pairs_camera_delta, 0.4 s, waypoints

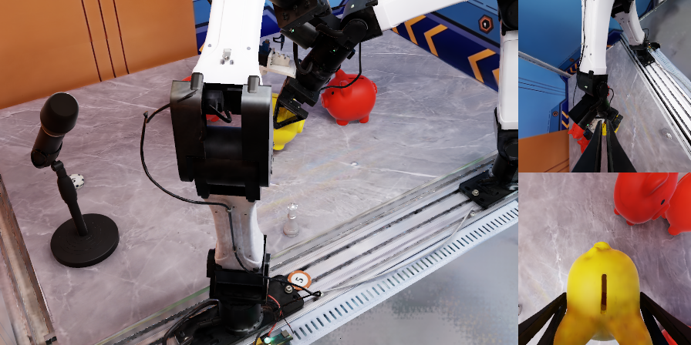R 47 -127 1066, -51 57 64, 23 -63 74, 94. L 94 -244 787, 60 10 79, 21 94 -28, 7. Camera 712, 0 -75 -66

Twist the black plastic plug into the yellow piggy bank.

R: position x=+10 y=+10 z=+11 rotation rx=+0.2 ry=+2.6 rz=-2.1 grip=-41 | L: position x=+0 y=+0 z=-1 rotation rx=+0.1 ry=-0.6 rz=-0.1 grip=+2
